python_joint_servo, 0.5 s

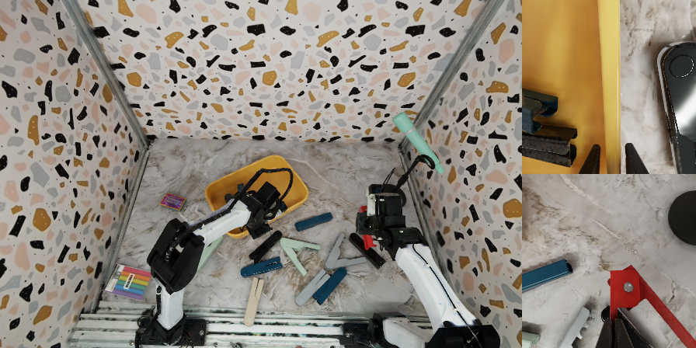R joints 5 69 49 -33 3 4, 320 -290 158, 62 0 -79, -1 -100 0, 2. L joints -39 112 82 -49 -6 22, 324 63 69, 21 -5 -98, -85 -50 -16, 17. Camera -90 33 986, 57 2 -82, 2 -100 -1
right.servo_j([0.082, 1.210, 0.860, -0.581, 0.044, 0.074])
right.gripper.move(0.002)
left.servo_j([-0.679, 1.961, 1.433, -0.855, -0.099, 0.377])
left.gripper.move(0.017)

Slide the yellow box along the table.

right.gripper.move(0.000)
left.servo_j([-0.691, 1.943, 1.424, -0.813, -0.089, 0.390])
left.gripper.move(0.045)
